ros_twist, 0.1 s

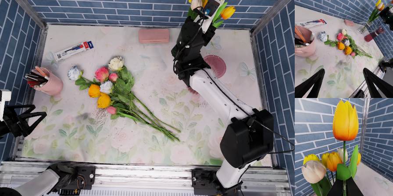R 568 -215 297, 81 -59 1, -58 -81 -4, 4. L 236 380 196, 59 -59 -54, -35 -80 49, 92. Camera 146 -9 747, 26 0 -96, 3 -100 1

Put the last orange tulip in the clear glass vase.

right_twist: {linear: {x: -0.005, y: 0.008, z: -0.041}, angular: {x: 0.02, y: 0.01, z: 0.04}}
right_gripper: {position: 0.000}
left_twist: {linear: {x: 0.000, y: 0.000, z: 0.000}, angular: {x: 0.00, y: 0.00, z: 0.00}}
left_gripper: {position: 0.092}
